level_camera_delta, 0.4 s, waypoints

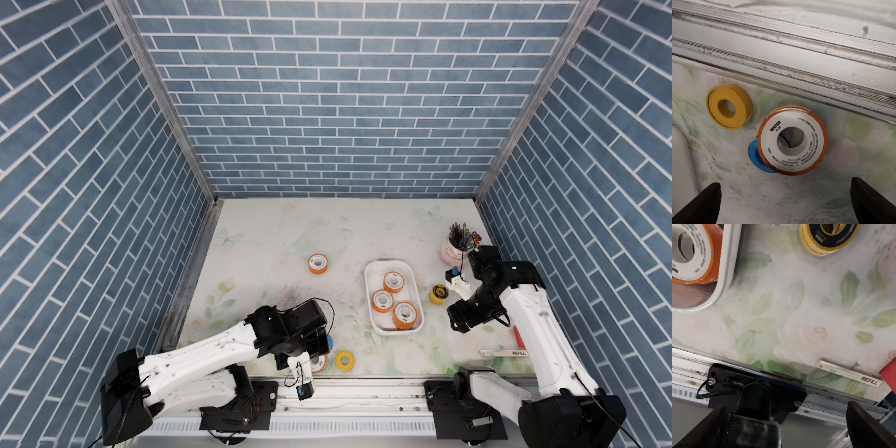R 357 740 270, 1 100 -2, 92 0 38, 80. L -66 806 203, 28 96 2, -93 28 -23, 92. Camera 901, 1 78 63, 100 -1 0

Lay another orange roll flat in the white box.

R500500500500500500499 L510562501499499503501
